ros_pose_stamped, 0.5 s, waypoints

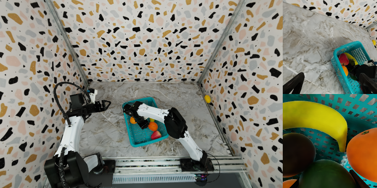R 275 21 33, 12 -25 -96, -83 -55 4, 67. L 328 283 220, 68 -49 -54, -21 -84 49, 94. Camera -125 59 857, 64 -3 -76, -2 -100 2
right_pose: {position: {x: 0.2745, y: 0.0210, z: 0.0329}, orientation: {x: 0.873, y: -0.467, z: 0.113, w: 0.085}}
right_gripper: {position: 0.0671}
left_pose: {position: {x: 0.3276, y: 0.2831, z: 0.2205}, orientation: {x: 0.877, y: 0.003, z: 0.389, w: 0.281}}
left_gripper: {position: 0.0935}

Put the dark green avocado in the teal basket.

right_pose: {position: {x: 0.2768, y: 0.0266, z: 0.0378}, orientation: {x: 0.870, y: -0.472, z: 0.125, w: 0.063}}
right_gripper: {position: 0.0904}
left_pose: {position: {x: 0.3275, y: 0.2830, z: 0.2208}, orientation: {x: 0.876, y: 0.002, z: 0.391, w: 0.283}}
left_gripper: {position: 0.0938}
